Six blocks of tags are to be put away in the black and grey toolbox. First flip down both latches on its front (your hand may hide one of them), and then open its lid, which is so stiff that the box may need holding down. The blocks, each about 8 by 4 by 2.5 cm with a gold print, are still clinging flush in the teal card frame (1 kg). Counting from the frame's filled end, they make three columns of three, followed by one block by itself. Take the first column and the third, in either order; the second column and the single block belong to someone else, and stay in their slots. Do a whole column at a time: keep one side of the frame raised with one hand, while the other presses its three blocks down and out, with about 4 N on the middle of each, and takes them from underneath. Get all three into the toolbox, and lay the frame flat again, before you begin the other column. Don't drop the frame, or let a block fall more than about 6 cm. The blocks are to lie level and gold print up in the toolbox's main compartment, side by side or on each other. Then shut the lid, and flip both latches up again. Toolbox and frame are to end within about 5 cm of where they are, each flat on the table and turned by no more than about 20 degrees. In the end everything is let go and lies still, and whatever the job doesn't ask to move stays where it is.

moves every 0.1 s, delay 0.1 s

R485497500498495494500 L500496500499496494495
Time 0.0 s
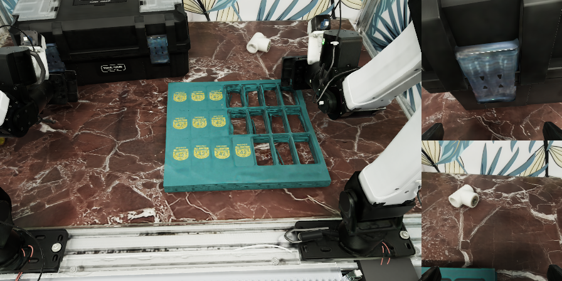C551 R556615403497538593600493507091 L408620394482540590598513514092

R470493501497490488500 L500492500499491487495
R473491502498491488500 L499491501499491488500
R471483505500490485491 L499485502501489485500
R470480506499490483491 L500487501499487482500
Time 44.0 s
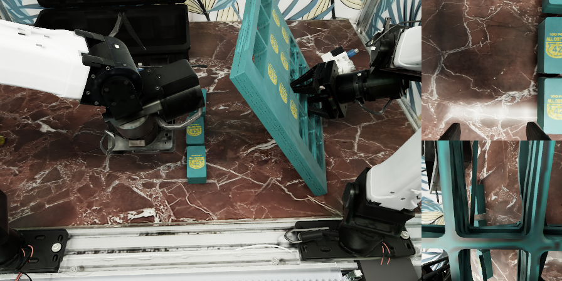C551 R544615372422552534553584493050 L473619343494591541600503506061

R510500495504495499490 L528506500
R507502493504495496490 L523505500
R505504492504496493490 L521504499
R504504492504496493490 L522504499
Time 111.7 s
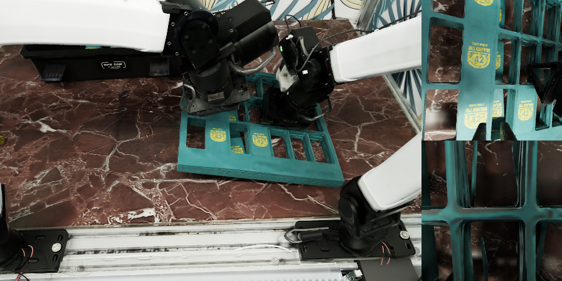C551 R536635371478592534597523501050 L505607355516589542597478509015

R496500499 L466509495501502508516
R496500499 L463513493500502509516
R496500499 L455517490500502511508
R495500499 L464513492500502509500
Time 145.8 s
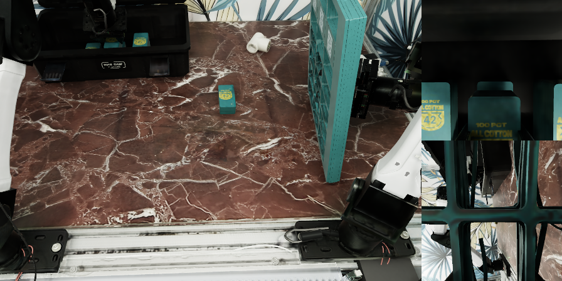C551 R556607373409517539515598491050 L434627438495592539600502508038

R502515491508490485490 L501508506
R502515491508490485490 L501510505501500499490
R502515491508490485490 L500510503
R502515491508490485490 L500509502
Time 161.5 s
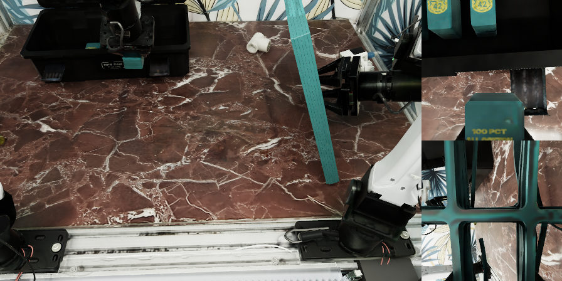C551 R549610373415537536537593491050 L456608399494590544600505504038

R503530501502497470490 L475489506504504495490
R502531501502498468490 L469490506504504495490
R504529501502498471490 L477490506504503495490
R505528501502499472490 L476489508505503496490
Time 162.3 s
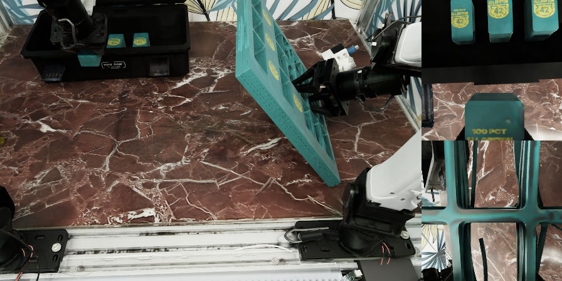C551 R543615372426558534560580494050 L432608400493589544600505505038

R508526502502501474490 L480491524505502496490
R507527502502501472490 L476492530505502495490
R510525502502501475490 L483492528505502496490
R510524502502502475490 L492496536505502496490
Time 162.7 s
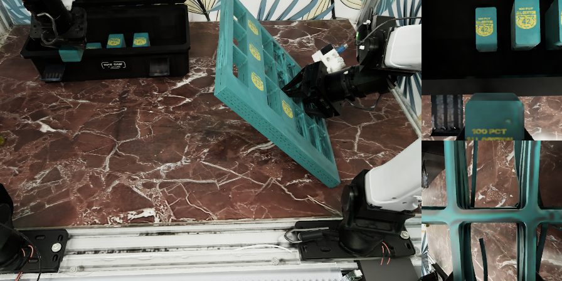C551 R541618371433567533569572496050 L422606404493589545600504507038

R510524502502502475490 L500499542504502496490
R509526501502502472490 L502499551504502496490
R510526501502502472490 L501504552502501496490
R511525501502502473490 L500507550501501497490
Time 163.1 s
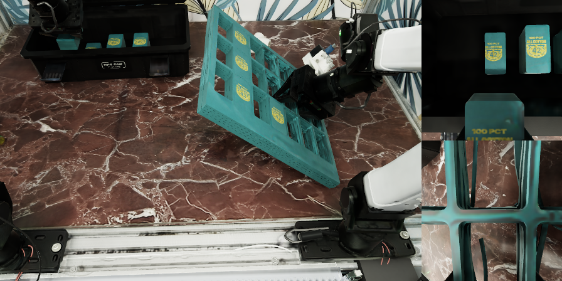C551 R539621371441574532577564496050 L419606414493588547600504508038

R512524501503502473490 L502510548500501497490
R514520501503502478490 L504509532500502496490
R514519501503502478490 L504518525498502496490
R513519501502502477490 L504526523497501496490
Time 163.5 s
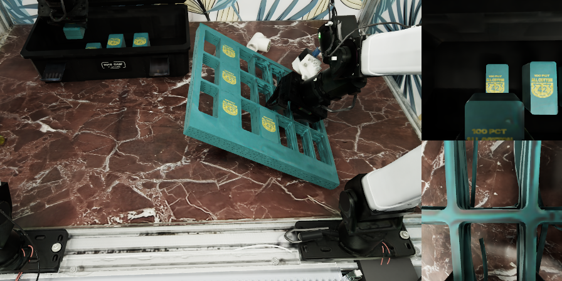C551 R536626370452582532586551498050 L417610429492588547600504509038

R512520501502503475490 L504532531497501496490
R514518501503503478490 L505529525498501496490
R514517501503502479490 L504534516497501496490
R513517500503501479490 L504533510497501496490
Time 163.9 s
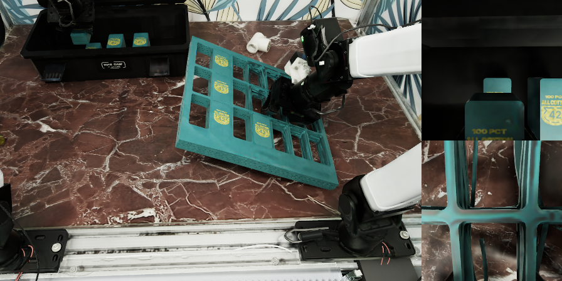C551 R535629370462587532591541498050 L417619435493590543600504509038

R512517500503501478490 L504533511498501496490
R512516500503500479490 L504533513499501496490
R513513500503500482490 L505522512501501496490
R511515498502499481490 L505510512503501496490
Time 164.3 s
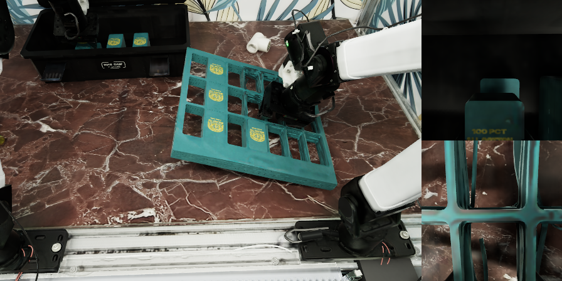C551 R534632370471590533595532497050 L416630435493592537600504509038

R509517497502498479490 L505501512504501496490
R509516497502498480490 L505500511504501496490
R509515496502497482490 L505500510503501496490
R508513495501496483490 L505500509503501496490
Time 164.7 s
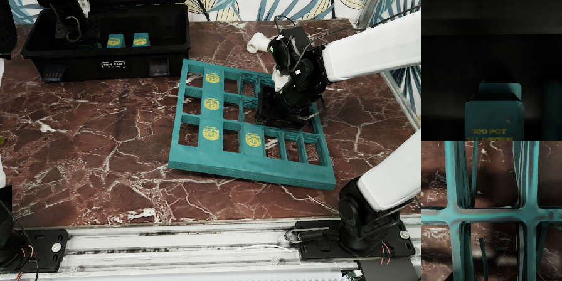C551 R533635370481592533598521497050 L416631436493592538600504509038

R508512495501496485490 L504501508502501497490
R508512495501496485490 L503502506
R506511494500495485490 L502503503
R507510494501495486490
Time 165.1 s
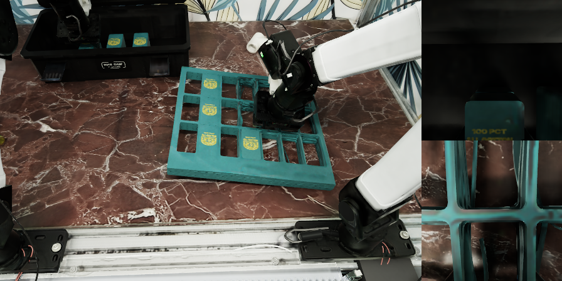C551 R533637370488593533599514497050 L417631438496591540600501508038

R506509494501495487490
R506508493500494488490
R505508494500494487490
R505507494500494487490
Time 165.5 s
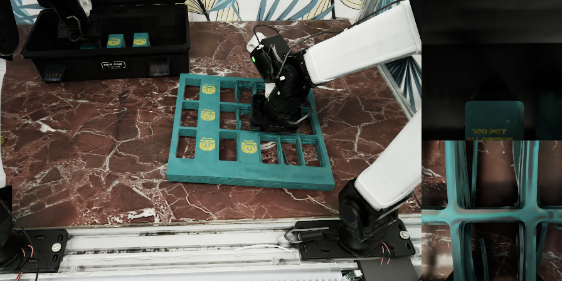C551 R532639370493594533600509497050 L418631438496592540600501508038

R505505495501494488490
R505503495501494490490
R507503496501494491490
R507503497501493491490
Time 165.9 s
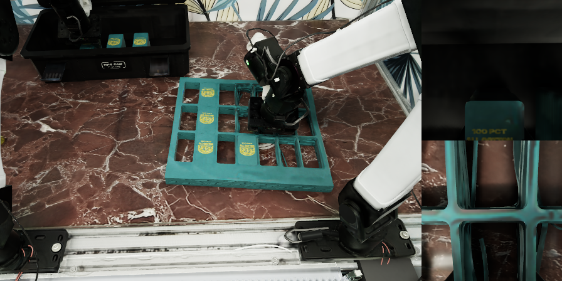C551 R532640369496595532600506496050 L418631438496592540600501508038

R507503497501493491490
R507503497501493491490
R507503498501493491490
R508503498501493491490
R508503498502494491490
R508503498502494491490
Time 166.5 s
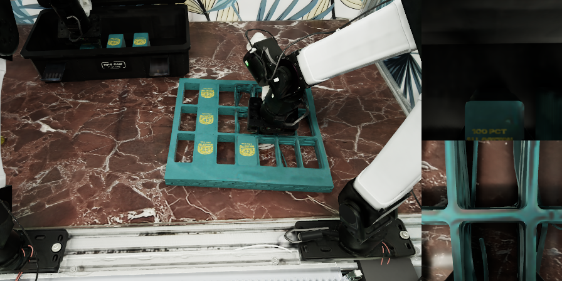C551 R532640369496595532600505497050 L418631438496592540600501508038

R508503499502494492490
R508502500501495493490
R508502500501495494490
R508502500501495494490
R508502500501496494519 L500499500500500500518
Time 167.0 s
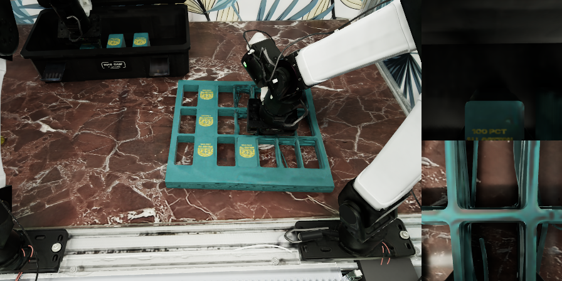C551 R532640369497595532600504498050 L418631438496592540600501508038

R507502500501496494519 L500500500500500500518
R507502500501496494518 L500500500500500500514
R509502501501500496500
R510502501501502496500
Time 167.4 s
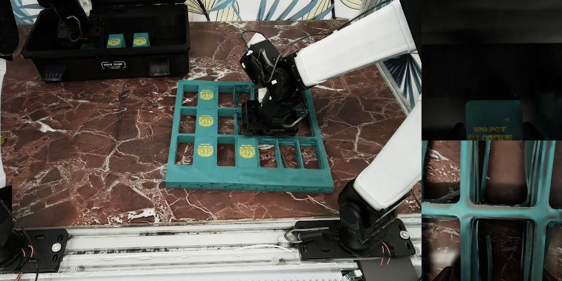C551 R531640368497595532600502504068 L418631438496592540600501508055

R509502501501502496500
R510502501501502496500
R512482495498506495500 L500476500504498499500
R514461490495509493500 L500451502508496498500
R499443501502505496494 L500433496515492496500
R482432515512500499493 L501416491522489493500
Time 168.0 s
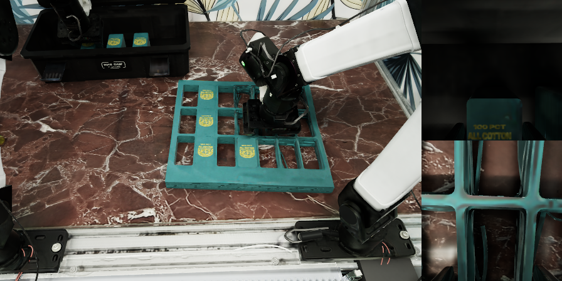C551 R532637366500596527600499503067 L417629438496591541600500509055

R484447521515501501486 L501430492519490494500
R480462526518500502489 L502444498519490492500
R476473529520499503494 L502463502517489490500
R470474532522498504500 L502480496512490490500
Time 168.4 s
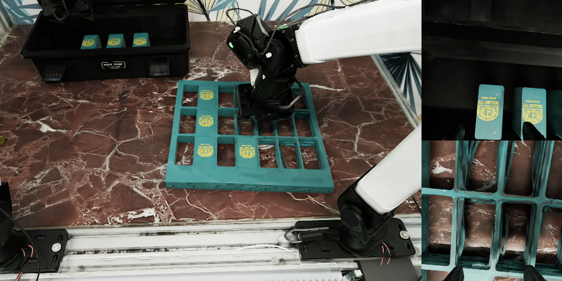C551 R526626366498595531600499509052 L417609436497583556599493515055

R462473539525497507489 L503475497513490488500
R459472543527497508489 L505464501517489486500
R460471543526497508494 L505461502517490486500
R457469544528496509490 L506460503518490485500
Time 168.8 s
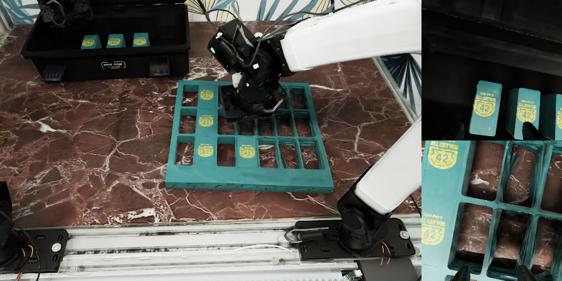C551 R515626368492591541598500520041 L418607434498578563595482525055

R454467546528495510490 L506463504518491483500
R456466545528496510494 L506469502516492484500
R454464545528495511489 L506468502516492483500
R451460545529495512489 L505466503517491483500
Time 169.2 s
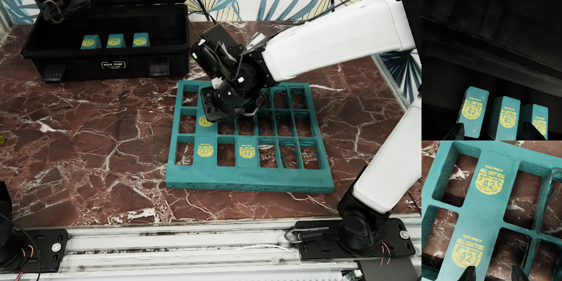C551 R504627372483585550595500531029 L419601434501569572590467530055

R452459544528496513494 L505466502516491484500
R450457544528495514489 L504465502516491483500
R448454546529495515489 L504464502517491483500
R459454541525498513494 L504470501514493486500
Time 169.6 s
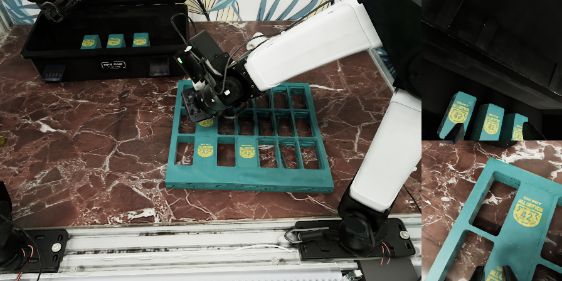C551 R494627376475578557591500541016 L419597435502562579583454533055

R463454538524499513500 L504472501513494488500
R464452537523499514500 L503469501515493486500
R461453537524498515500 L503466499517490483500
R458453536524497515490 L502462498519489480500
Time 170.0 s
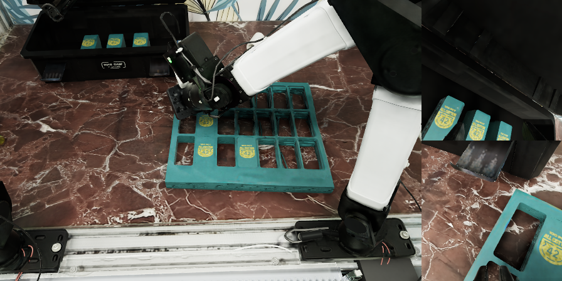C551 R483625381465569564587498550011 L419593435503553585573440534055

R457451535524496516490 L503457499521488479500
R465451531521499515500 L504456499522487478500
R475451527517501514500 L504456499523487478500
R483454523514503513500 L504456499523487477500
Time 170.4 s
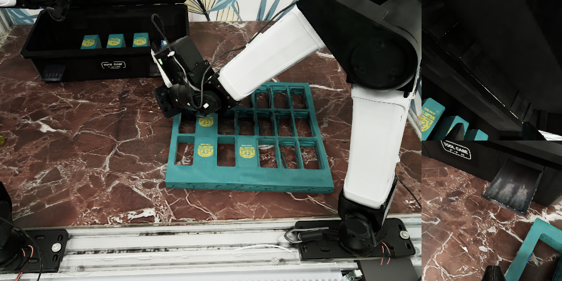C551 R475624384457560567583496556000 L420587435501540592557424532055

R487457522512504513500 L502456499523488477500
R488459521511504512500 L502455500524489477500
R489460520510505512500 L501454500524491477500
R491464518509504511500 L502454502525493477500
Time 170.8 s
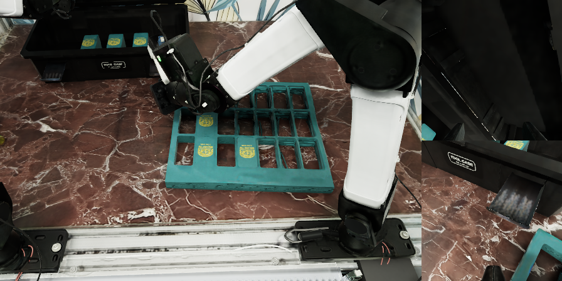C551 R473621386455557569582496557000 L421580437496524597538410523055

R496473514507504508500 L502456504524494477500
R500483509505504505500 L502462508524497477507
R502489506503503503500 L503471512522499478507
R501492504502502502500 L502479522520500480507
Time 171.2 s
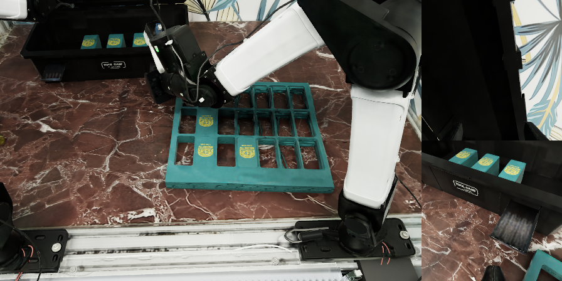C551 R470615389453549573584498555000 L421569439493503600519402504059

R501494502 L501479528518500482500
R500496500 L500478531515500487500
R500497500 L499480529511500491500
R500497499 L499484525507500495500
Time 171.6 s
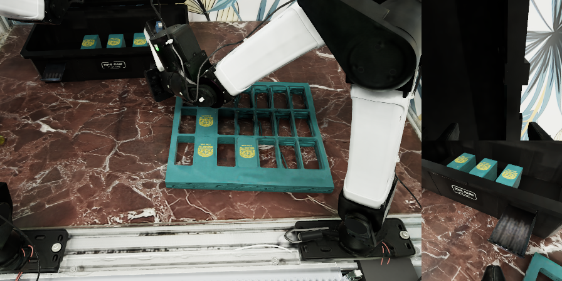C551 R470614389453548574584498554000 L422568449493492599505400492064

R500497499 L498489516504500497500
L497494513502499498500
L497499512
R500502500 L498501514
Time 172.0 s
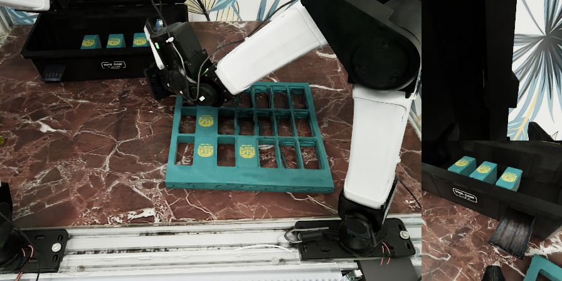C551 R470613390453547575584499554000 L421563455493486599503401487064

R500503500 L497503512500500499500
R500503500 L497503511
R500502500 L498503510
R500503499 L499501510
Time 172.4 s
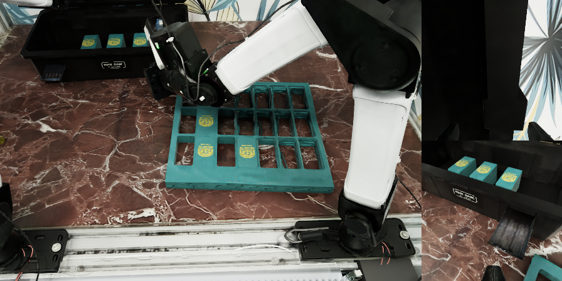C551 R470613390453547575584499554000 L421563459492486599503401486064

R500502499 L500501509
R500503499 L500502507
R501503500 L499503504
R501503500 L500503502
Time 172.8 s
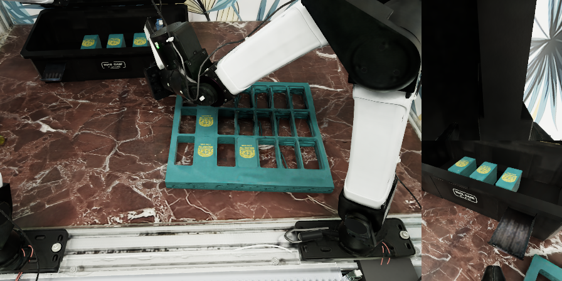C551 R470613390453547575584499554000 L420562461492486599503401486064

R500503499 L500503502
R500503499 L500503502
R500502499 L500502502
R501502500 L500502501
